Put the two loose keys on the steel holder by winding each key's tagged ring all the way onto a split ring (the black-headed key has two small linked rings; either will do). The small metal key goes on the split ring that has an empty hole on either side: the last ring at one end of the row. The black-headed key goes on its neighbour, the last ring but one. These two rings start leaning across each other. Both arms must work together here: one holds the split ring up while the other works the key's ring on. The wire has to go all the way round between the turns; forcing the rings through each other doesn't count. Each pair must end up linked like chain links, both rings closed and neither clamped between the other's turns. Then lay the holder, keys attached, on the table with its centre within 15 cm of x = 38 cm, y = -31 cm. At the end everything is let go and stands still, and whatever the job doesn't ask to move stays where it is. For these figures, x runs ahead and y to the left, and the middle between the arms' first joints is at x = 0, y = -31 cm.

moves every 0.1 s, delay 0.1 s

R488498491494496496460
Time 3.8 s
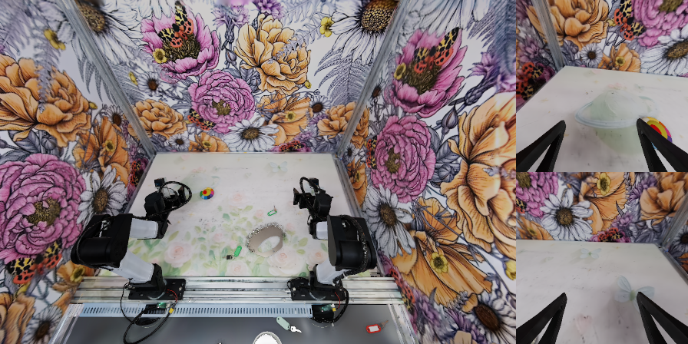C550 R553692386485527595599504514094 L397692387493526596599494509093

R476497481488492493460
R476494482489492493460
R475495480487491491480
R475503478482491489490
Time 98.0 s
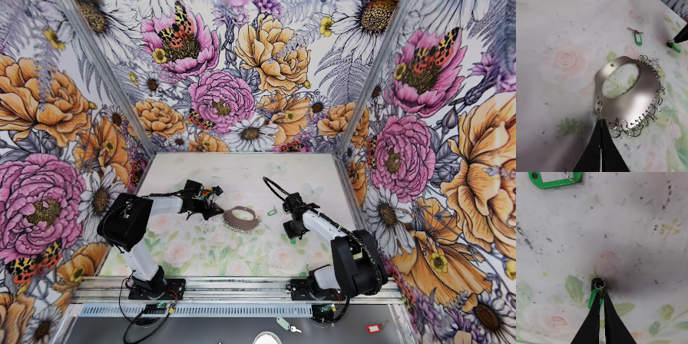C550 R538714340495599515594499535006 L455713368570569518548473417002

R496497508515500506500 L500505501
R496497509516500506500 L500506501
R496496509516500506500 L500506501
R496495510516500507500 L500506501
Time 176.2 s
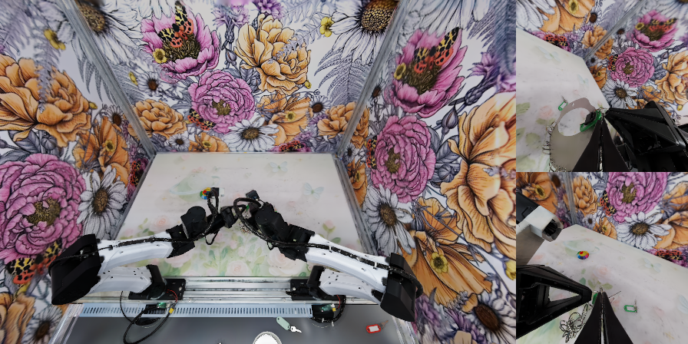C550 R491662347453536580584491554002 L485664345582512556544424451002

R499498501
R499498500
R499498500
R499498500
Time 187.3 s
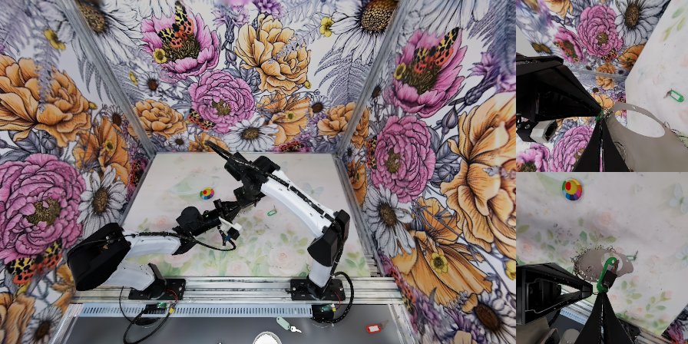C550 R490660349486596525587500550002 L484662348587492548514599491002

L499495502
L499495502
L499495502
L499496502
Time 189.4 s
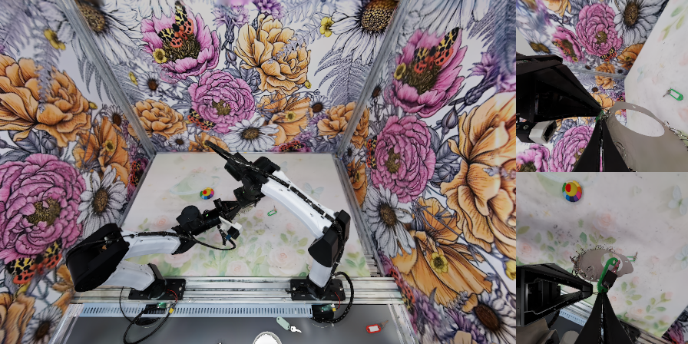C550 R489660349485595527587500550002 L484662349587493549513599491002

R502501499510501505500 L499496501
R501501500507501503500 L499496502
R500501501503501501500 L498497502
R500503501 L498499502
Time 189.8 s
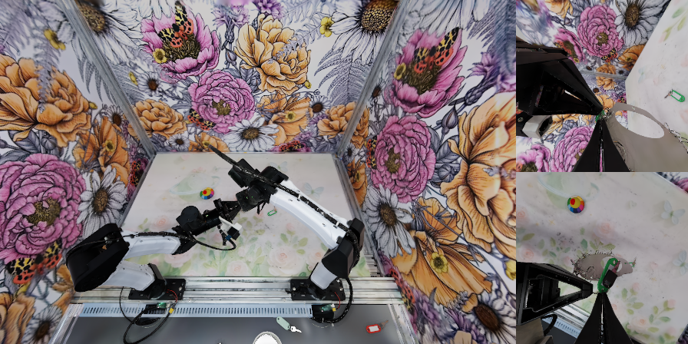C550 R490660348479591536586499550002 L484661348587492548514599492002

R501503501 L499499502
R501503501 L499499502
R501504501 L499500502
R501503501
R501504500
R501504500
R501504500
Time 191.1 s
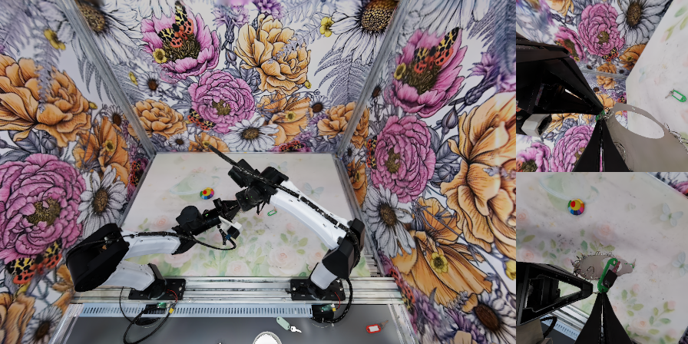C550 R490659349479590538586499550002 L484661349587491549516598490002

R502504499 L500501502479500488499
R502504498 L500501502478500487499
R502505498 L500501502477500487499
R503505498 L500501502476499487499
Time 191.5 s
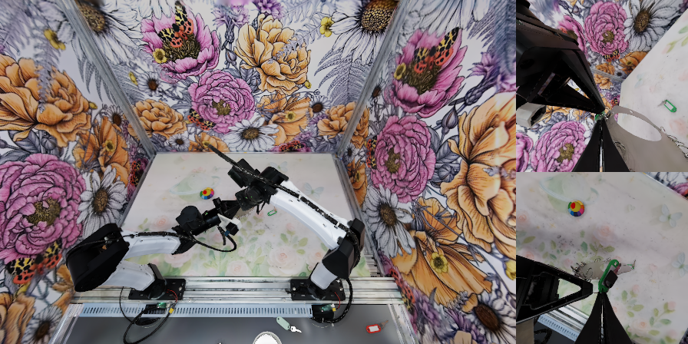C550 R489659349479590538587499550002 L483660350586491550525593473002

R503505497497500498500 L501502501475499487499
R503505497497500499500 L500502501475499487499
R502505496497500499500 L500502501475499487499
R502505496497500499500 L500502501481499491499
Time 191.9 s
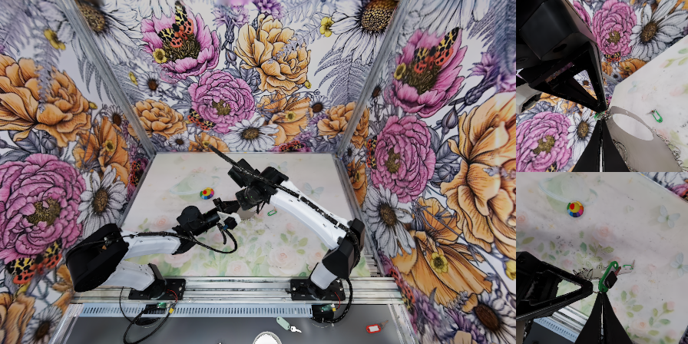C550 R490659350479590539587498550002 L483661350585492552536581454002

R502505496497500499500 L500501501487498494499
R501505496497500499500 L499501501492498497499
R501505495496500499500 L499502500495498499499
R501505495496500499500 L499502500496498500499
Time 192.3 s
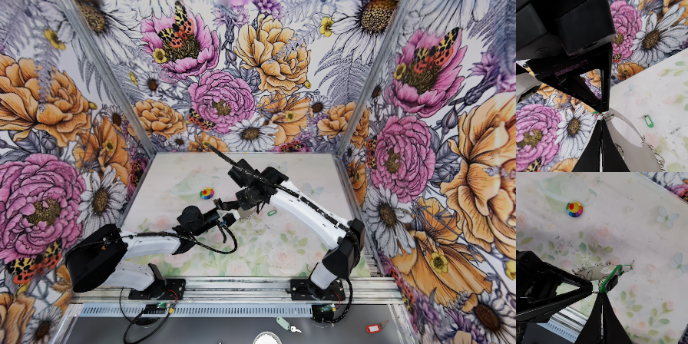C550 R490659350480590540587498550002 L483661350584493553541573446002

R501505495496500499500 L499501500497498500499
R501505495496500499500 L499502500497498501499
R501505495496500499500
R501505495496500499500
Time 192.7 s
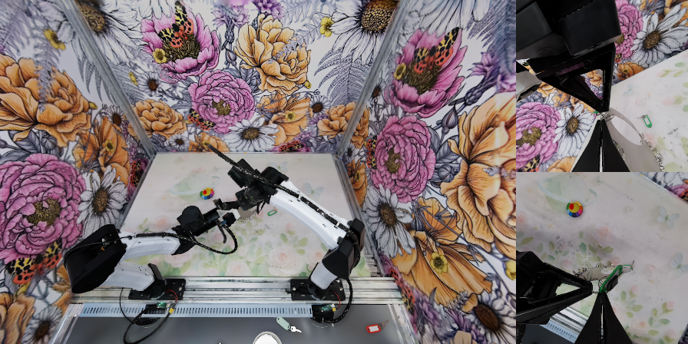C550 R490659350480590540587498550002 L483661350584494554541572444002

R502505495496500499500
R502505495496500499500 L500502500
R502505495496500499500
R502505495496500499500
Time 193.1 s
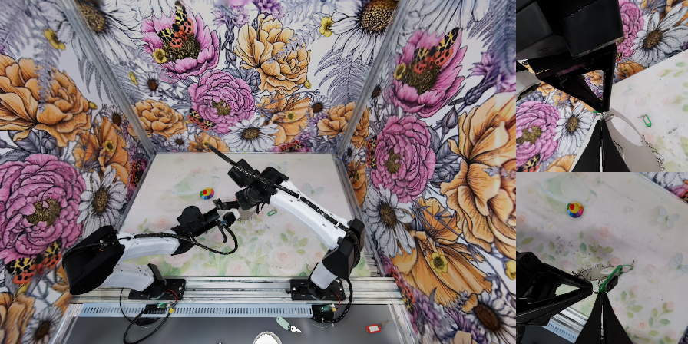C550 R490659350479589540587498550002 L483661350583494555542572444002

R502506495496500499500 L500502500
R502505495496500499500 L500502500
R502506495496500499500
R502506495496500499500
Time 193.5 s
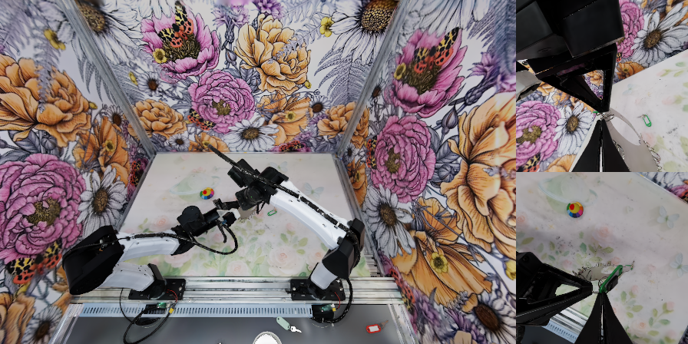C550 R489659350479589540587498550002 L483661350583494555542572444002

R502506495496500499500
R502505495496500499500
R502505495496500499500
R502505495496500499500
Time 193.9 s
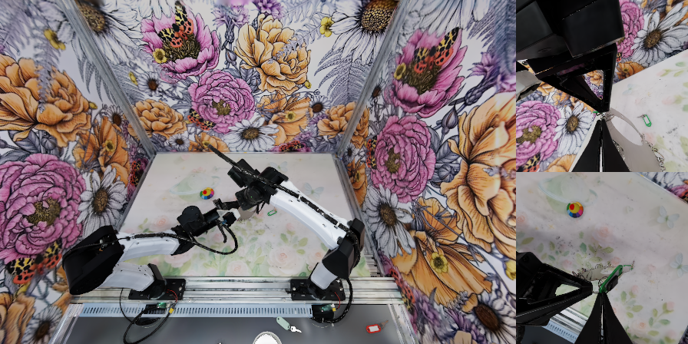C550 R489659350479589540587498550002 L483661350583494555542572444002

R502505495496500499500
R502505495496500499500
R502505495496500499500
R502505495496500499500
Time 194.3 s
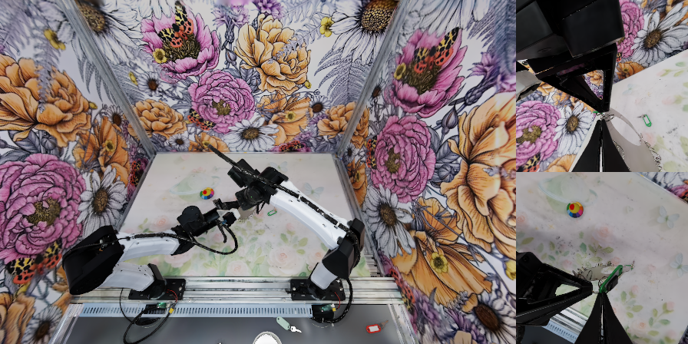C550 R489659350479589540587498550002 L483661350583494555542572444002

R502505495496500499500
R502505495496500499500
R502505495496500499500
R502505495496500499500
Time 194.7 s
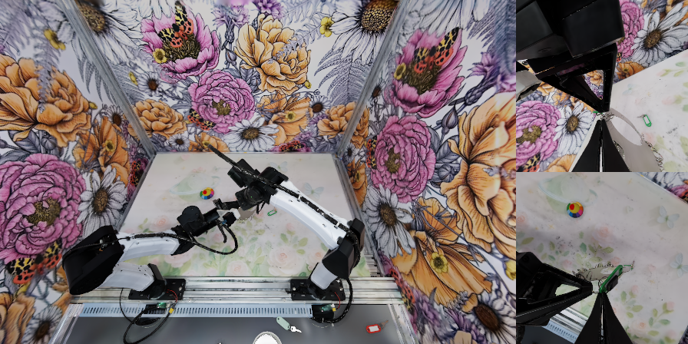C550 R489659350479589540587498550002 L483661350583494555542572444002

R502505495496500499500
R502505495496500499500
R502505495496500499500
R502505495496500499500
R502505495496500499500
R502505495496500499500
R502505495496500499500
R502505495496500499500
R502505495496500499500
R502505495496500499500
R502505495496500499500 L500503501
R502505495496500499500 L499504502
R502505495496500499500 L499505502
R502505495496500499500 L498505503
R502505495496500499500 L498506504
R502505495496500499500 L497507505
R502505495496500499500 L497507505
R502505495496500499500 L498507504
R503506495496500499500 L498508504
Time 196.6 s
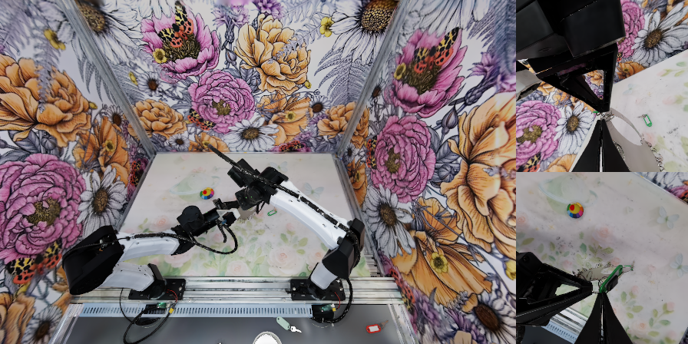C550 R489659350479589540587498550002 L483660350583494555542572444002

R503506494496500499500 L498508504
R503506494496500499500 L498508504
R503506494495500498500 L499508503
R504506493495500498500 L499508503
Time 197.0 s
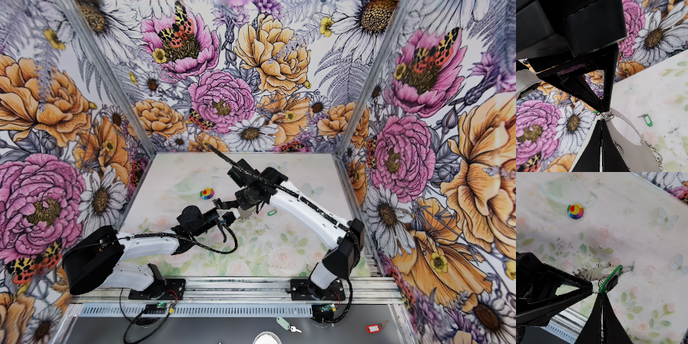C550 R489659350479589540587498550002 L483660351583494556542572444002

R504506493495500498500 L499508503
R504506493495500498500 L499508503
R504506493495500498500 L499508503
R504506493495500498500 L499508503
R504506493495500498500 L499508503
R504506493495500498500 L499508503
R504506493495500498500 L499509504
R504506493495500498500 L498510504
R504506493495500498500 L498510505
R504506493495500498500 L498511506
R504506493495499498500 L497512507
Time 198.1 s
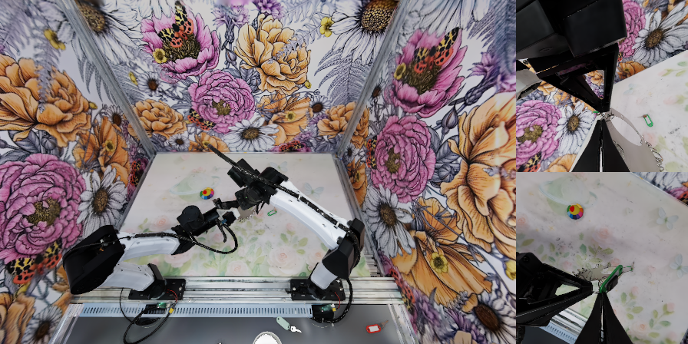C550 R489659351479589541587498549002 L483660351583494555542572445002

R504506493495499498500 L497513507
R503506492494499498500 L497513506
R504507491494499498500 L497514506
R504507491494499499500 L497514506
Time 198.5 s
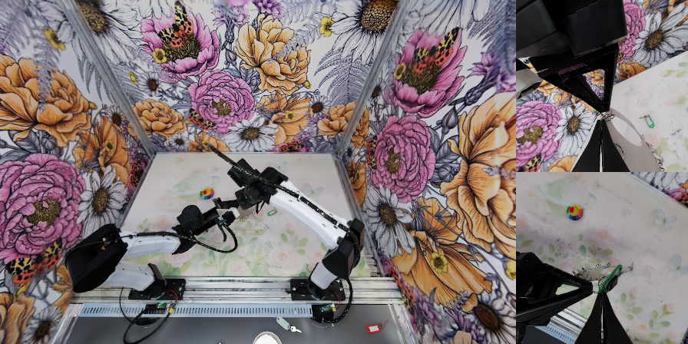C550 R489659351479589542587497549002 L483660351583492555543572445002

R504507491494499498500 L497514505
R503507491494499499500 L497514505
R504506491494499498500 L497513505
R504506491494499498500 L497514505
R504506491494499498500 L497513505
R504506491494499498500 L497514505
R504506491494499498500 L497514505
R504506491494499498500 L497513505
R504506491494499498500 L497513505
R504506491494499498500 L497513505
R504506491494499498500 L497513504
R504506491494499499500 L498512503
R504506491494499498500 L498511502
R504506491494499498500 L498510501
R503507491494499498500 L498509500
R504506491494499498500 L499508499
R504506491494499499500 L499507499
R504506491494499498500 L499506498
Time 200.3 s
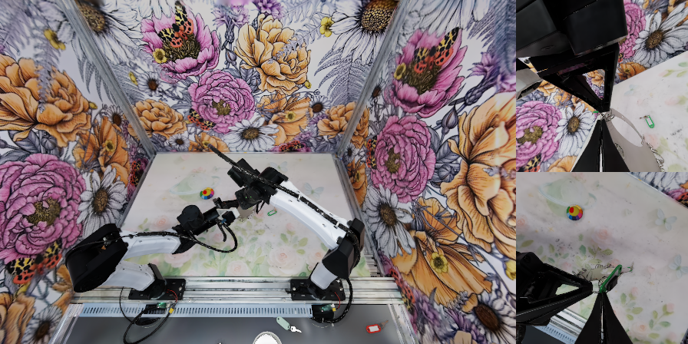C550 R489659351479589542587497549002 L483660352583492555543572445002

R504506491494499498500 L500505497
R504506491494499498500 L500504496
R504506492494500498500 L500505497
R504506492495500498500 L500506498
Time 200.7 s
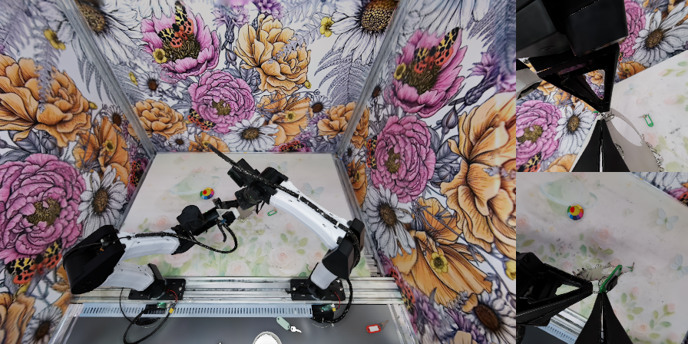C550 R489659351479589541587498549002 L483660351583494555542572445002

R505506492495500498500 L500506499
R505506492495500498500 L500506499
R505506492495500498500 L500505499
R505506492495500498500 L500506499
R505506492495499498500 L500505499
R505506492495499498500 L500505499
R505506492495500498500 L500505499
R505506492495500498500 L500505499
R505506492495500498500 L500505499
R505506492495500498500 L500505499
R505506492495500498500 L500505499
R505506492495500498500 L500505499
R505506492495500498500 L500505499
R505506492495499498500 L501504498
R505506492495499498500 L501503497
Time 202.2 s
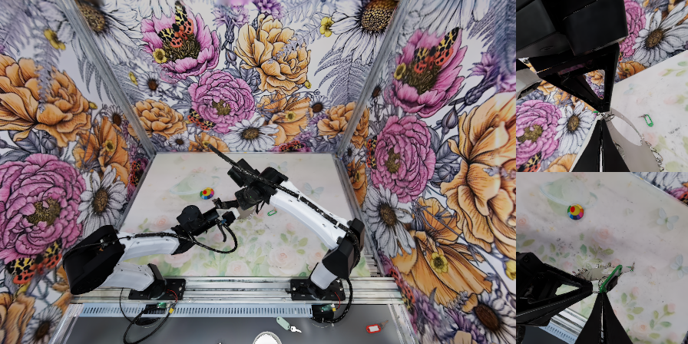C550 R489659351479589541587498550002 L483660351583494555543572445002

R505506493495500498500 L502501496
R505505493495500498500 L502500495
R505505493495500498500 L503499495
R505505493495500498500 L503498494
R505505493495500498500 L504497493
R504505493495500498500 L504496492
R504505494495500498500 L504495492
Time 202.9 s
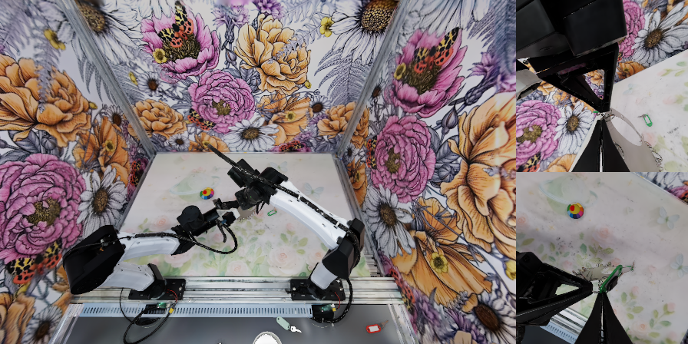C550 R489659350479589540587498550002 L483661351583494555542572444002

R503504495496500499500 L503493493
R501503497 L502492494
R501502498 L502491495
R501502499 L501491496
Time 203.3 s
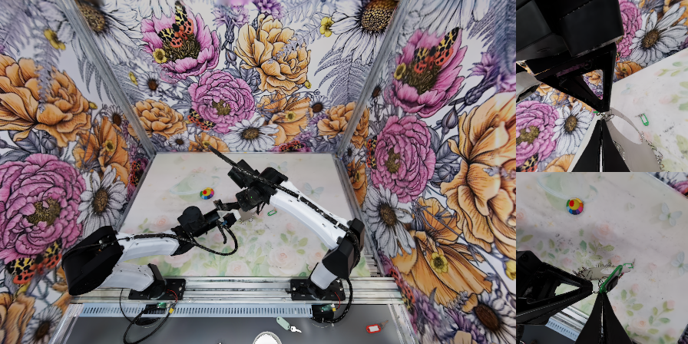C550 R490660349480590538587498550002 L484661349584496554541571443002

L501491496
L501490497
L501490497
L501491497
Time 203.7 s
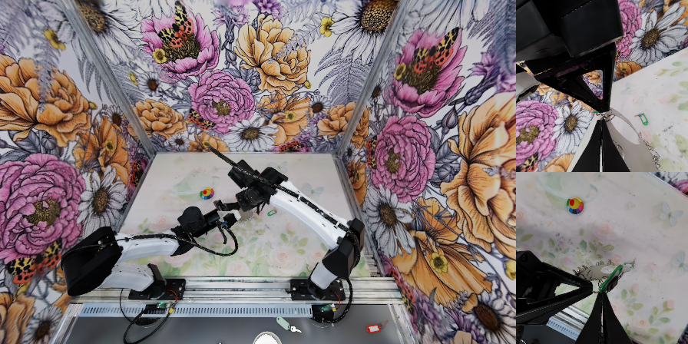C550 R490660349480591537586499550002 L484662349584497555540571443002

L501490498
L502490499503500498499
L502491499503501498499
L502491499503501498499
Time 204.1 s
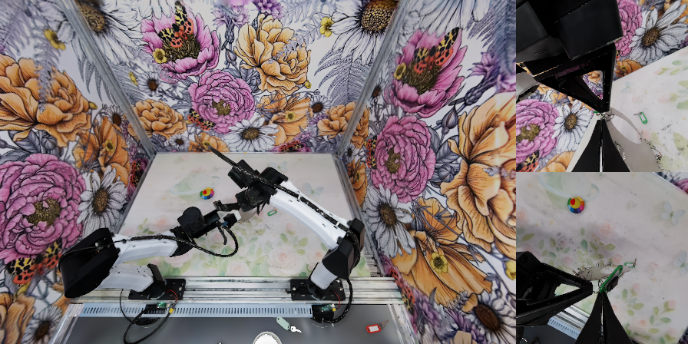C550 R490660348479591537586499551002 L483662349583498556541571443002

L502491499503501497499
L502491499502501497499
L502491499502501497499
L502491499502501497499
L501491499502501497499
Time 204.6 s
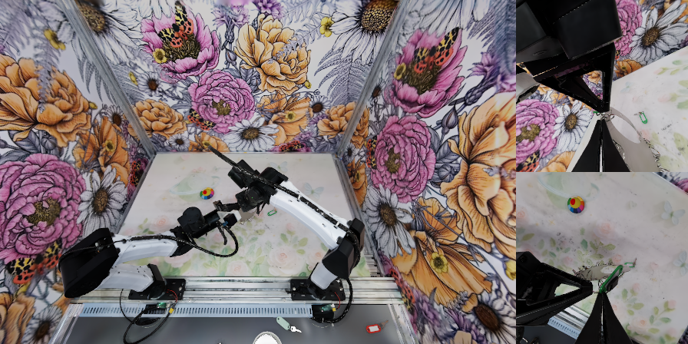C550 R490660348479591537586499551002 L483662349583498556540572443002

L501491499502501497499
L501491499502501498499
L501492499502501498499
R501501501 L501492499502501498499
R501502501 L501493499502501498499
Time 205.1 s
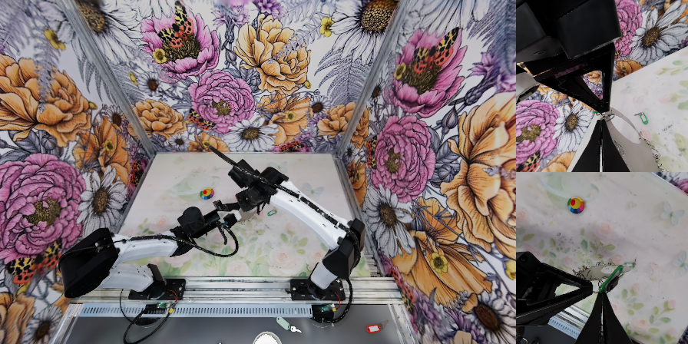C550 R490660348479591537586499550002 L484661349583497556541572443002

R500503501 L501493499
R500503501 L501494499
R500503501 L501494499
R500503501 L501494499
R500504501 L501495499
R500504501 L500495499
R500505501 L500496499
R500505501 L500496499
R500505501 L500495499
R500505501 L500495499
R500505501 L500496499
R500505501 L500496499
R500505501 L500496499
R500505501 L500496499
R499504501 L500497499
R499503501 L500498500
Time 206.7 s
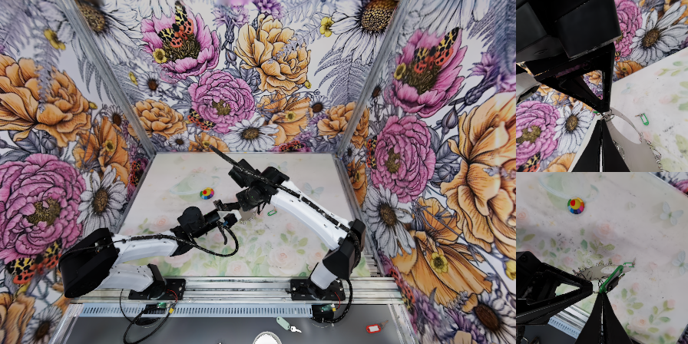C550 R490659348479591537586499550002 L484660349583497555540572444002

R499503501499500499509 L500499500
R499502501500501499509 L501500500
R498502502500501499506
R488493518508502505500 L505529493494503507499
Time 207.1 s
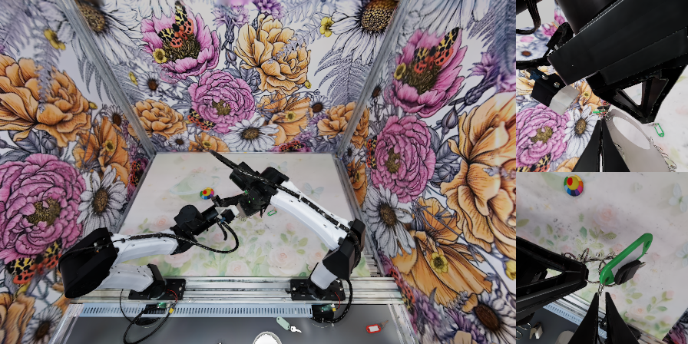C550 R494662342485595527585499552010 L482649351580482558551572452002

R482487529513503508500 L510556491487506515499
R482487530513503508500 L510556490487506515499
R482487528513503508500 L510556491487506515499
R482486527513503509500 L509553493488505514499
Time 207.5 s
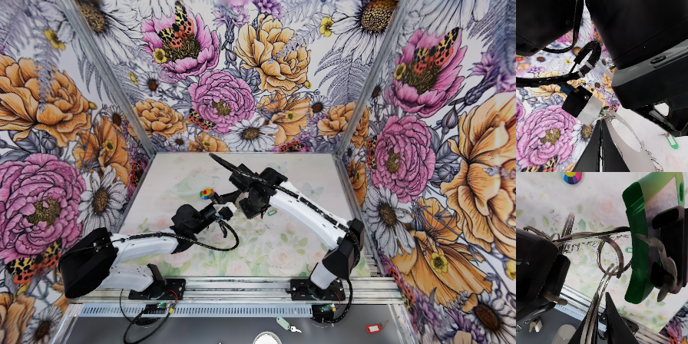C550 R494664341487596524585498553010 L482647351579478558553571454002

R481484525513502510500 L509546494489504513499
R482484522511502510500 L508537496490504511499
R484485518509501509500 L505527499492502509499
R486488514507501508500 L503520501494501507499
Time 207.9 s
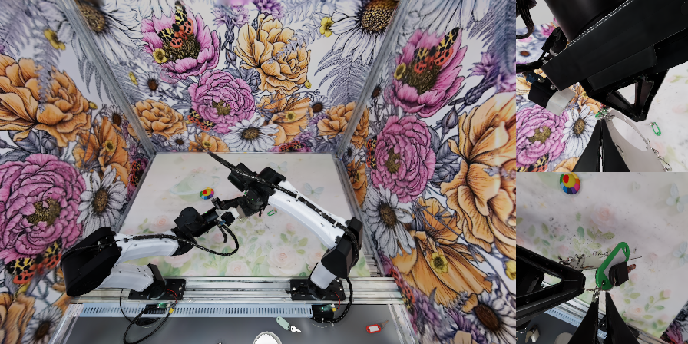C550 R493662344486594530586497551010 L483655349582487556547572449002

R490493510505500506500 L501515501496500505499
R493496506503500504500 L501510501497500503499
R496498503 L500506501
L500503501
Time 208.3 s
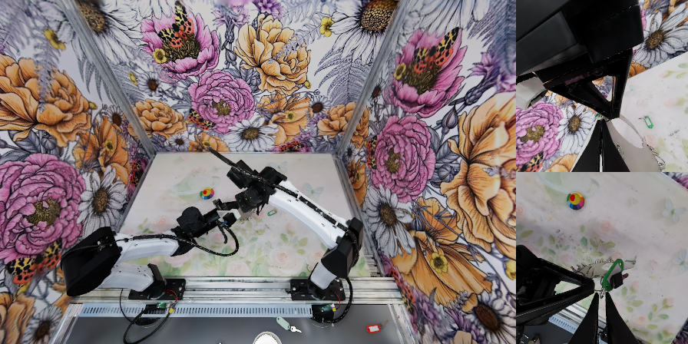C550 R490660347481592535586499551010 L484659349582493556543572445002

hold
R502501499
R502501498 L499498500
R502501498 L499498500
R501501498 L499498500
R501501498 L499497500
R501501498 L500497500
R501501498 L500497500
R501501498 L500497500
R503498497 L500497500
R504494496 L500497500
R504494496 L500497500
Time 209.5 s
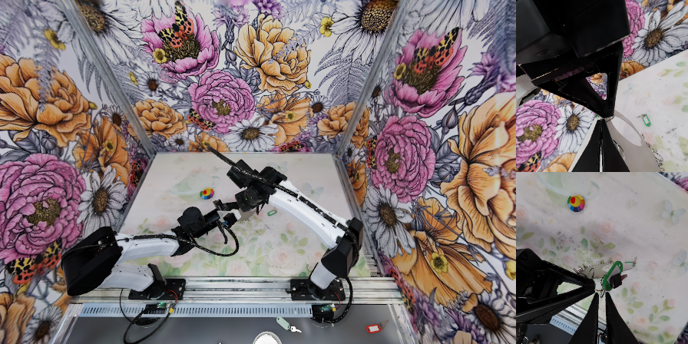C550 R490660348480591536586499551010 L484660349583495556542572445002

R504490497 L500497500
R504487497 L500498500
R504485498 L500498500
R503485499504499505500 L500499500494500496499
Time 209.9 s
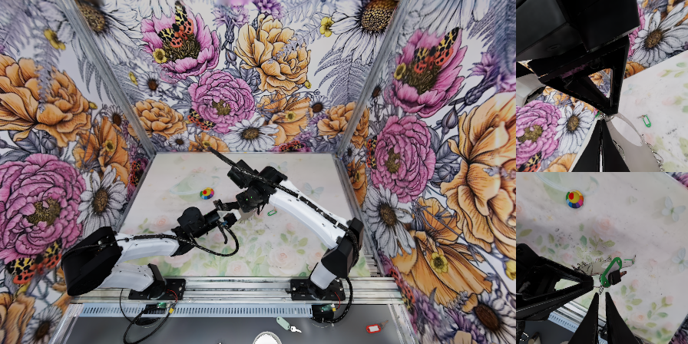C550 R491660347482592534586498551010 L484660349583494556543572445002

R501486501506498508500 L500499501487500492499
R499488502508497510500 L499499501481499489499
R497492503509497511500 L499499502478499488499
R494493506510496512500 L499499501476499487499
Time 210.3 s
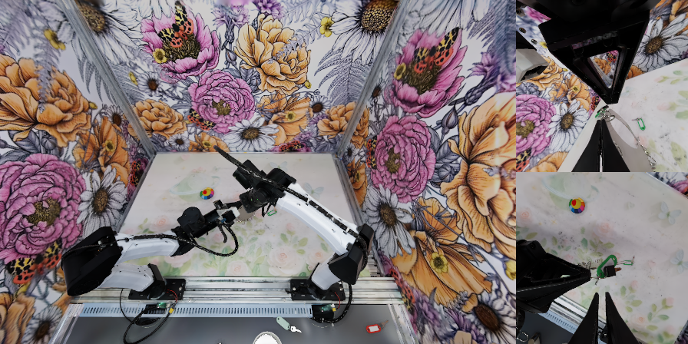C550 R493657346477589538586501551010 L484660349583495556547562437002

R492493507510496513500 L499497502476499486499
R490490508511496513500 L499496503476499486499
R489488508512496514500 L500495503476499486499
R489489508509496511500 L500493503483498490499
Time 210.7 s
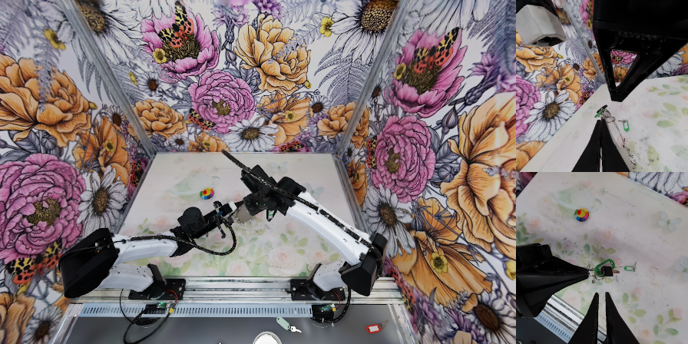C550 R494658346468584544585504553010 L483662349582498557553540425002

R490490507507497508500 L500492503489498493499
R490490507505498505500 L500492502495498496499
R492493505503498504500 L500493502498498498499
R494495503502498503500 L501492502
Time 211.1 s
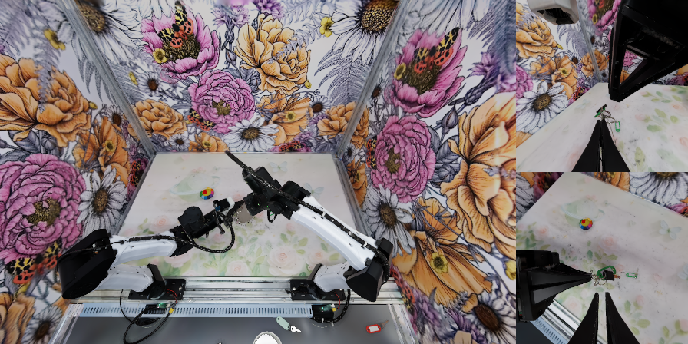C550 R492656347462579548583506555010 L483662349582500558556527421002

R495496503502498502500 L501492502
R496496502 L500492501
R497498502 L500494501
R498499501 L500498501
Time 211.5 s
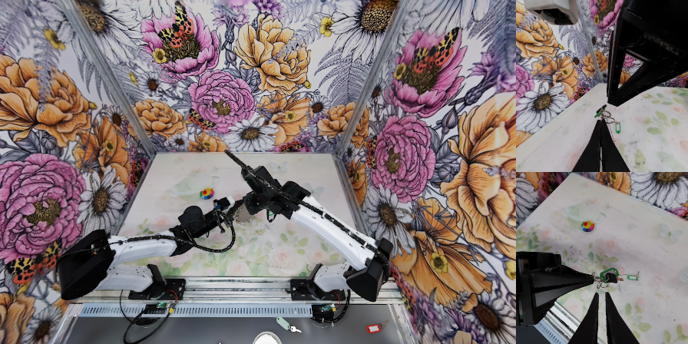C550 R491655348460578549583507556010 L483660350581499559557526422002

L500500501
hold
hold
hold
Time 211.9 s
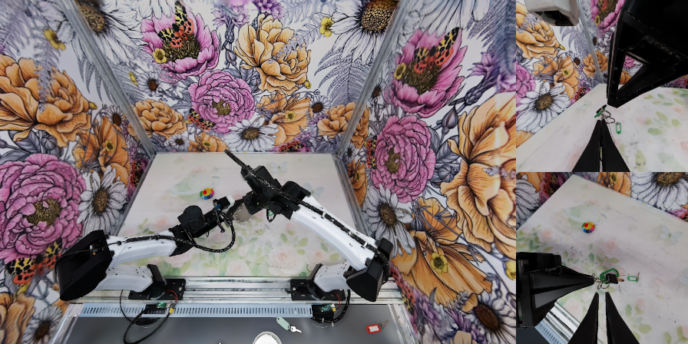C550 R491655348460578549582507556010 L483660350581499559557526422002

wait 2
R497502501504504502500
R495504501507507504500
R495506503510511505500
R497500503509510505500
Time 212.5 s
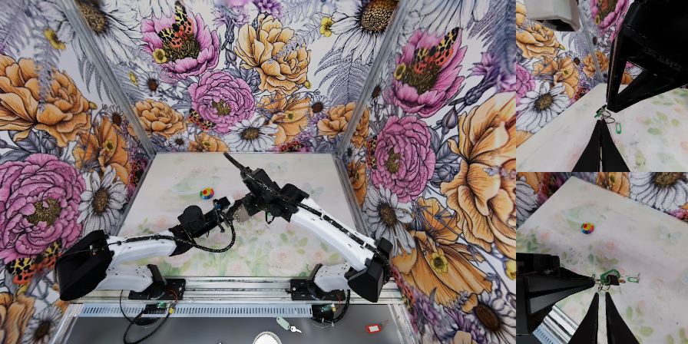C550 R490658348461576551583506555010 L483660350581499559557526422002

R499494508507509505500
R500493510505507504500
R500497508503505503500
R500501506502504501500
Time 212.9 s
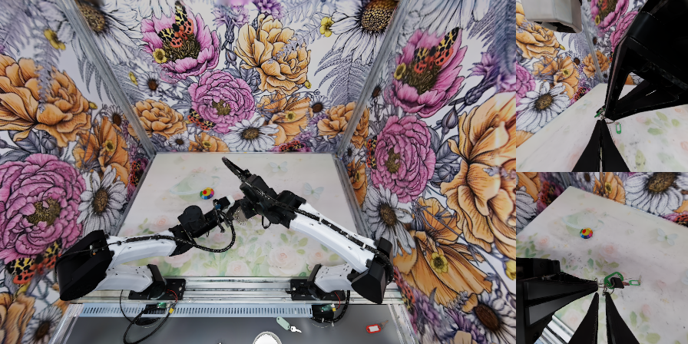C550 R488658348461572557585506552010 L483660350581499559557526422002

R501502505501503501500
R502503504501503500500
R502503503
R503503503
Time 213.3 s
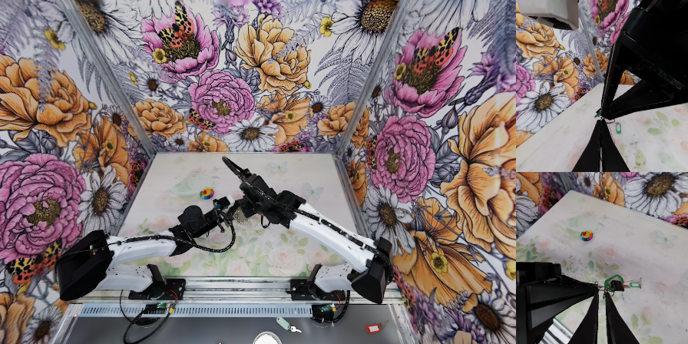C550 R488657349460571558586506551010 L483660350581499559557526422002

R503503503
R503503503
R502503502
R502502502
hold
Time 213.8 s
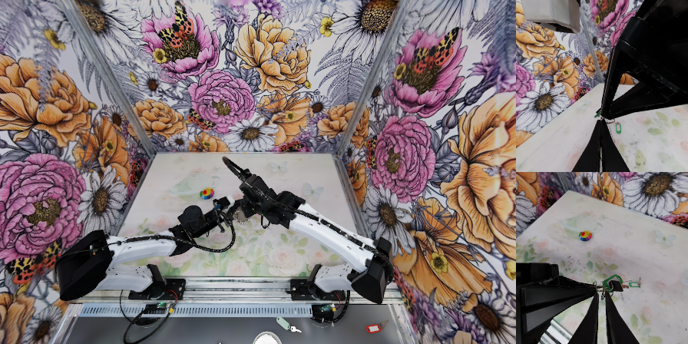C550 R488658349461571559586506550010 L483660350581499559557526422002

hold
hold
hold
R501500500500500500495
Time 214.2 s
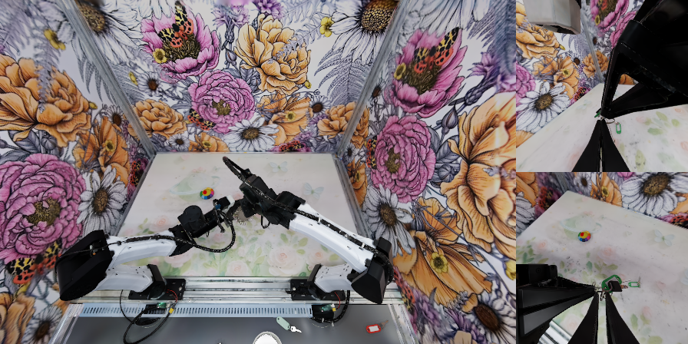C550 R488658350462571560587506549010 L483660350581499559557526422002

R501501501500500500495
R502501501500500500495
R504501502
R504500502
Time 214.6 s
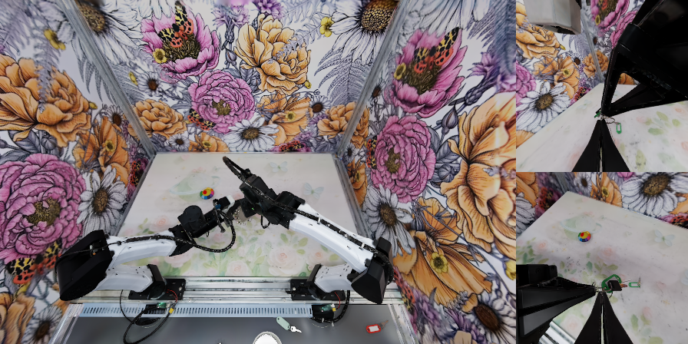C550 R488658350462570560587506549002 L483660350580499560558526423002

R504500501
R504500501
R504500501500500499507
R504500501
R504500501
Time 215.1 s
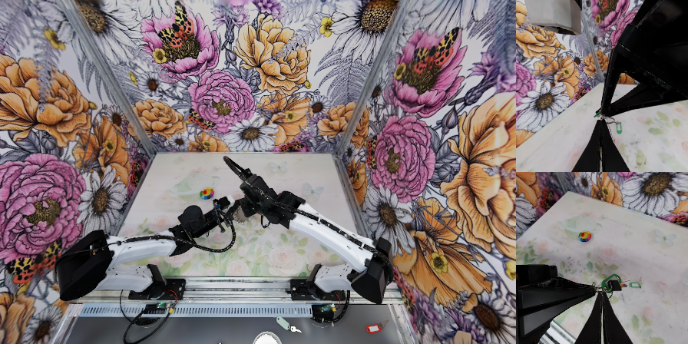C550 R488658350461570559587507549002 L483660350580500560558526423002

R504500501
R504500500
R504500500
R504500500
